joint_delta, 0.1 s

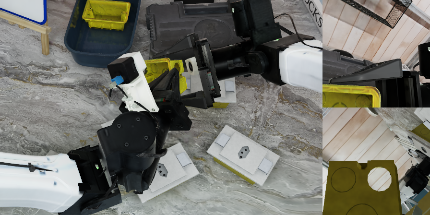R joints 23 100 64 -10 -70 93, 304 -12 190, -13 96 -24, -70 -26 -67, 80. L joints -67 89 40 48 -49 -31, 275 -19 236, 95 -32 -1, -27 -82 50, 6. Camera -110 3 746, 54 -1 -84, -1 -100 1

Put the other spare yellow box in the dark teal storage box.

R442500549304465341501 L500500500500500499494
